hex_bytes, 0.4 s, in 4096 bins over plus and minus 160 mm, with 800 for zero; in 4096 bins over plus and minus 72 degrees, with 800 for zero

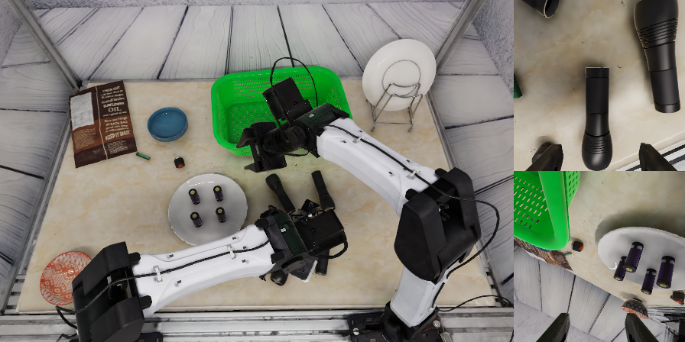R -33 640 399, -65 74 14, 26 39 -88, 45. L 66 718 189, 13 97 19, 88 -2 -48, 57. Camera 800, -1 87 49, 100 1 0

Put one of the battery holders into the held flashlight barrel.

7F17E67E580C7F87F87D57DE8199AF7FF7D6812540
